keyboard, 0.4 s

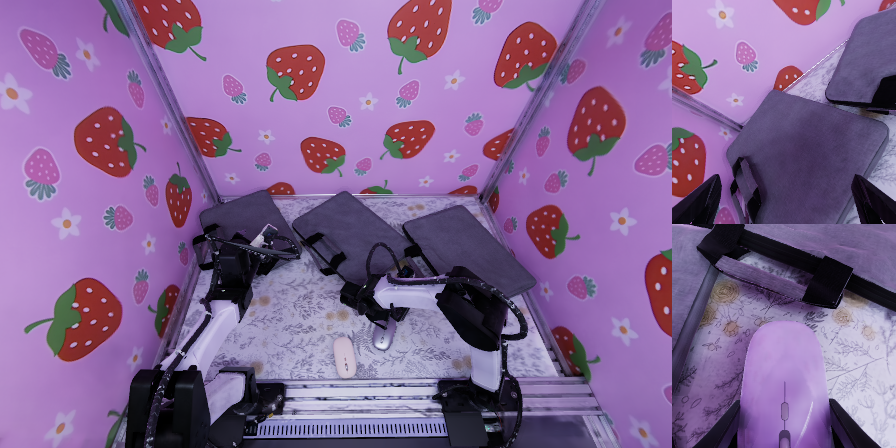R 192 824 386, 54 68 49, 73 -8 -68, 58. L -238 677 493, 0 36 93, 77 60 -23, 92. Camera 879, -1 77 64, 100 1 0

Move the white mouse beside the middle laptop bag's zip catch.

R> a38 f2 s8 q16 x6
